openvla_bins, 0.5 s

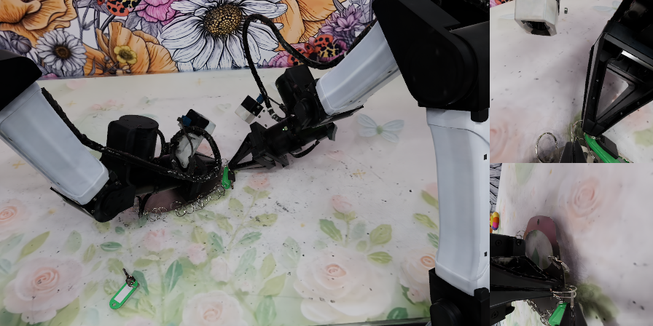R -19 3 690, -82 44 38, 51 24 83, 1. L -59 4 683, 72 -13 69, 63 54 -56, 2. Camera 512, -2 -71 -71

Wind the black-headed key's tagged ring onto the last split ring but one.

128 128 128 130 128 128 0 127 128 128 128 128 128 0
